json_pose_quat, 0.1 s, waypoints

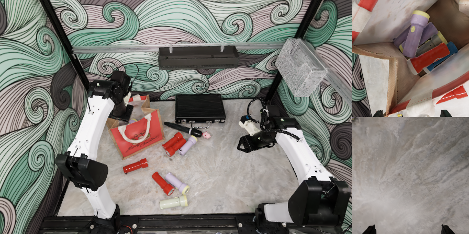R 279 -264 168, 28 29 -92, 37 -91 -18, 58. L 362 273 284, 35 18 -92, -17 -95 -25, 50. Camera -161 25 879, 66 2 -75, -1 -100 -3
{"right": {"position": [0.279, -0.264, 0.168], "rotation": [0.123, -0.964, -0.170, -0.164], "gripper": 0.058}, "left": {"position": [0.362, 0.273, 0.284], "rotation": [0.110, -0.974, 0.104, -0.168], "gripper": 0.050}}

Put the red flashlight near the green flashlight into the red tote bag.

{"right": {"rotation": [0.121, -0.964, -0.171, -0.166], "gripper": 0.059}, "left": {"position": [0.324, 0.273, 0.279], "rotation": [0.124, -0.955, 0.215, -0.164], "gripper": 0.052}}
